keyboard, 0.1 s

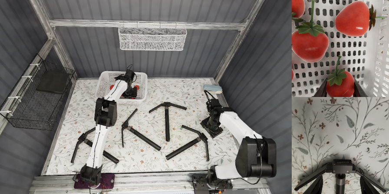R 390 827 375, 15 99 7, 48 -1 -88, 58. L -78 881 667, 18 95 24, 98 -17 -5, 36. Camera 912, 2 80 60, 100 -2 0

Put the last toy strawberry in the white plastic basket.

L> r1 w1 x5
